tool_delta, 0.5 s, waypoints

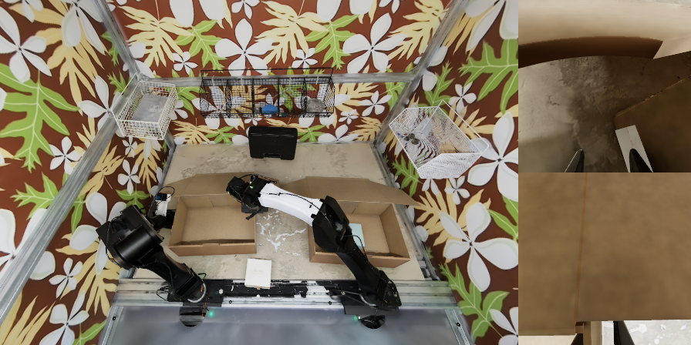R -42 807 413, 1 95 32, 100 -1 1, 17. L -389 848 413, 37 62 69, 93 -26 -26, 38. Camera 878, -3 80 59, 100 4 0

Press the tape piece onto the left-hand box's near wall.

R504503499501502502484 L499501500500500500501
